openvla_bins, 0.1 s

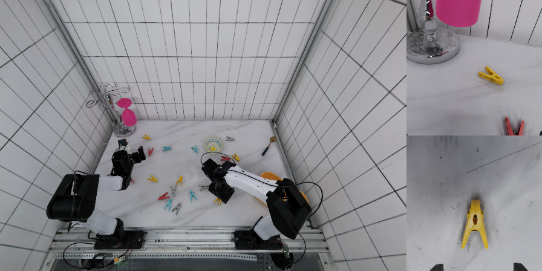R 82 292 828, 1 64 77, 76 49 -42, 53. L -385 77 940, -14 -52 84, 98 -18 5, 92. Camera 887, 0 -64 -77

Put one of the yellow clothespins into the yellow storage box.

128 127 128 129 128 128 146 128 128 128 128 128 128 255
